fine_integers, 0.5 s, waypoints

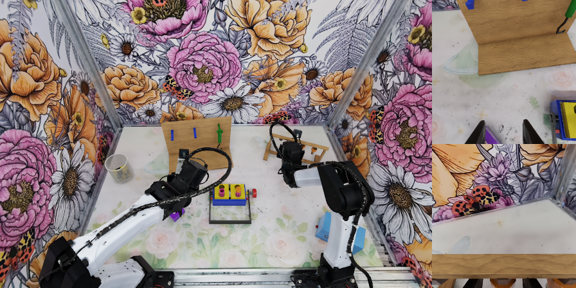R 522 -284 109, 90 -33 -26, -35 -94 0, 35. L 297 173 195, 76 9 -65, 4 -99 -9, 34. Camera -134 67 880, 65 -1 -76, -1 -100 0
52239,-28363,10852,23051,-4147,17586,3545,29659,17251,19457,-27638,109,-12702,3402

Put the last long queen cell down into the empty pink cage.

52359,-28361,10940,22972,-4066,17615,1693,29775,16936,19941,-27729,270,-12827,3380
